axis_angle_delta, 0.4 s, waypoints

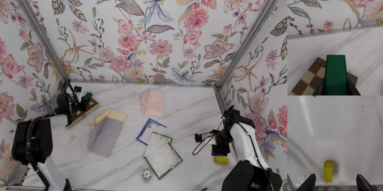R 240 -378 110, -3 6 -100, 99 -11 -4, 64. L 517 344 95, 87 -19 -45, -20 -98 1, 32. Camera -41 -37 861, 62 2 -78, 5 -100 1

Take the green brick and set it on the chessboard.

right position: -2.1 -4.6 -1.0; rotation: -1.00 0.03 -0.07 7.9
left position: 0.6 1.3 -2.2; rotation: 0.07 -0.38 0.92 3.2; gripper: 2.1
